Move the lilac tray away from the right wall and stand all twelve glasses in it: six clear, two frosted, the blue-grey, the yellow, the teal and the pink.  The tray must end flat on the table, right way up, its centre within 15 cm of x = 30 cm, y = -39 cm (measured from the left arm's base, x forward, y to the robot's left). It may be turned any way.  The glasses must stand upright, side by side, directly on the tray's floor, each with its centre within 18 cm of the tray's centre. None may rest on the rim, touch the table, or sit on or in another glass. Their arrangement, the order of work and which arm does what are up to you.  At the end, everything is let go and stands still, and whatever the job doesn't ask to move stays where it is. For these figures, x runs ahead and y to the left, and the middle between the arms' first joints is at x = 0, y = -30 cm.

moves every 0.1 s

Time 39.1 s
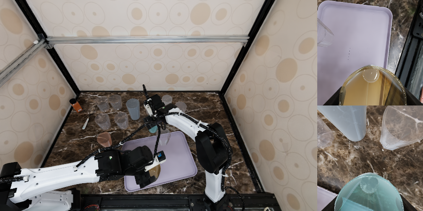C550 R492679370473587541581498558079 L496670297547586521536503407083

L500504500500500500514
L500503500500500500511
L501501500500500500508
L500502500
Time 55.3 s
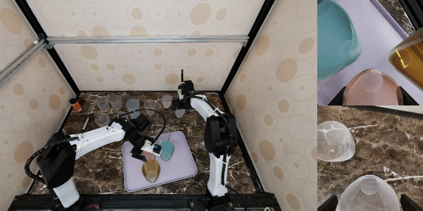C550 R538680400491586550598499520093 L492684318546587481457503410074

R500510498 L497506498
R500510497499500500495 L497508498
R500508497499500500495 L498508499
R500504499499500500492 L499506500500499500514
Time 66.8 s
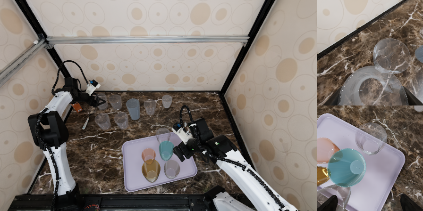C550 R529665327465585539574499568093 L408673410551567553574496433084

R505488544509501506500 L504434480504501500500
R505488545509502506500 L504430478506501501500
R504488547510503506500 L505433472507502501500
R504487549510503506500 L506438468508502501500
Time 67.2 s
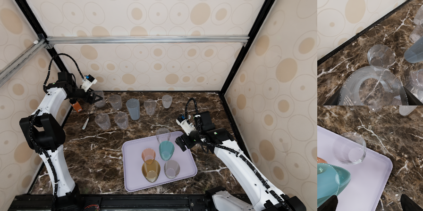C550 R533667339466583544578499562093 L409659405551566555574499433084

R502487550511504506500 L507449462506502500500
R501487552511504506500 L508458458504502500500
R499486552511505506500 L509465456504503499500
R498486554511506506500 L510469455504503499500
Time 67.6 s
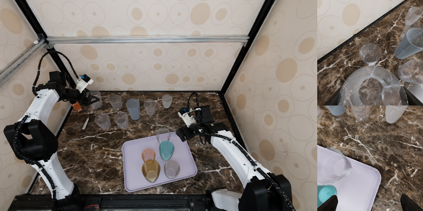C550 R536669353467580550582498557093 L410651393550566556574501432084

R496485554512507506500 L510472453504503499500
R495486555511509506500 L510473453504503499500
R494486555511509506500 L511475453504503499500
R494486556511510506500 L511477453503503498500
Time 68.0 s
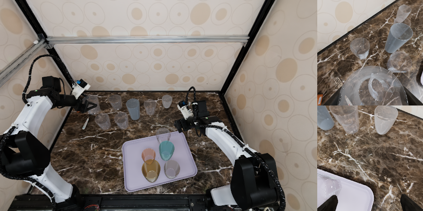C550 R534671367468576556586499551093 L411647379550566555573501432084

R492486555511510505500 L513480452503503498500
R491486554510510505500 L514481452502503498500
R488485554510510504500 L516482452502503498500
R484486552510510504500 L517482454502503498500
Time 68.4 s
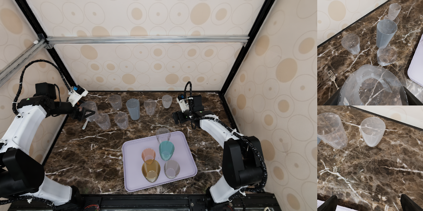C550 R533673381472573562590498543093 L414645365551566555572502431084

R481487551510509504500 L519484454501502497500
R482488550509509504500 L520485455500502497500
R483488550509508503500 L523486456500501497500
R483487550509508503500 L525486457500501497500
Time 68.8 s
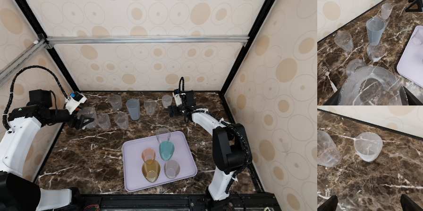C550 R528674395475570567593498537093 L418642353551566556572502431084

R482487548508507503500 L528488458499500497500
R481488547508507503500 L529489460498500497500
R483489543507506503500 L528491463498498498500
R484490539506505503500 L527492465497497499500
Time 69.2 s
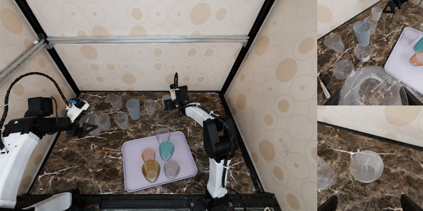C550 R523676407478567571595498532093 L427638341553564555571502430084

R486489533505504502500 L527493468497496499500
R488489529504503502500 L526493470497495499500
R489490523503502501500 L526494473498494499500
R490493519 L525494475498493500500
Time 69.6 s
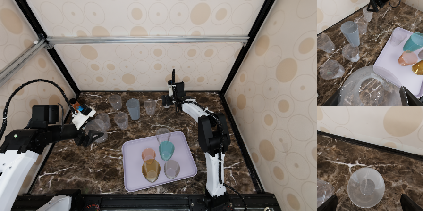C550 R520674416478564574595498530093 L438637331554565554570501429084

R493494511 L525493478500492499500
R494495506 L524492481502491499500
R495494503 L526493484504491498500
R495493503 L528492487506492497500
